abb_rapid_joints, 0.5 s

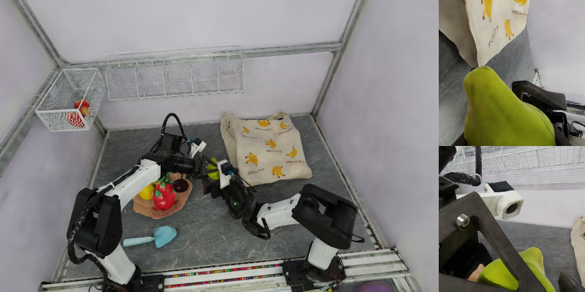R joints 54 98 35 63 28 7, 323 8 187, 90 44 0, 44 -89 -13, 90. L joints -25 100 72 -23 55 -31, 324 7 181, -1 -89 -45, -24 -43 87, 57. Camera -121 3 873, 63 -3 -78, -9 -100 -3
T_ROB_R: MoveAbsJ [54.1,97.6,34.6,63.5,28.0,7.5], vmax, fine, tool0;
T_ROB_R: g_MoveTo 90.2;
T_ROB_L: MoveAbsJ [-24.5,99.5,72.1,-23.4,54.6,-30.6], vmax, fine, tool0;
T_ROB_L: g_MoveTo 57.3;

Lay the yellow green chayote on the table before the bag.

T_ROB_R: MoveAbsJ [53.6,97.6,34.6,61.7,26.6,8.4], vmax, fine, tool0;
T_ROB_R: g_MoveTo 71.4;
T_ROB_L: MoveAbsJ [-24.5,99.5,72.1,-23.6,54.6,-30.6], vmax, fine, tool0;
T_ROB_L: g_MoveTo 51.4;
